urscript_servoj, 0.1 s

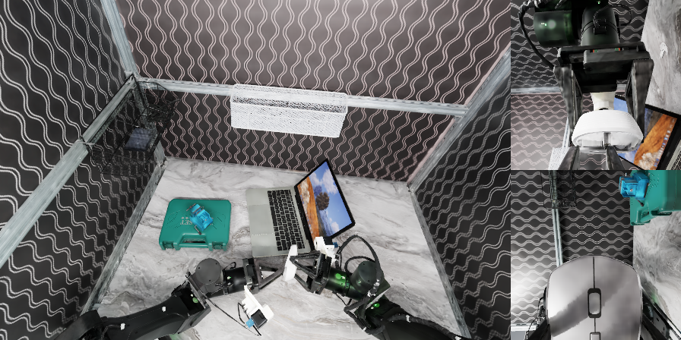R joints 35 75 21 52 -41 90, 226 -21 202, 26 97 -2, -4 -1 -100, 58. L joints -41 65 16 51 31 91, 200 22 214, 32 -95 1, 3 0 -100, 21. Camera -60 76 876, 67 5 -74, 11 -99 3
servoj([0.6022, 1.3078, 0.3729, 0.9060, -0.7182, 1.5792]) # right
rq_move(96) # right
servoj([-0.7104, 1.1383, 0.2857, 0.8817, 0.5417, 1.5852]) # left
rq_move(198) # left

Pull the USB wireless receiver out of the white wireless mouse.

rq_move(113) # right
servoj([-0.7384, 1.1651, 0.2979, 0.9045, 0.5065, 1.5816]) # left
rq_move(200) # left
